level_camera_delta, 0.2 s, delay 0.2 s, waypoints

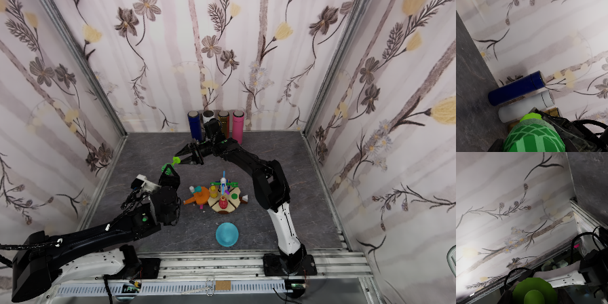R -198 633 494, -93 19 -30, 30 87 -38, 33. L -228 613 416, -21 6 97, 42 -89 15, 43. Camera 877, 0 77 64, 100 0 0

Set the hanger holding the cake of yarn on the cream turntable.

R500500499500499500467 L505503512501500501498
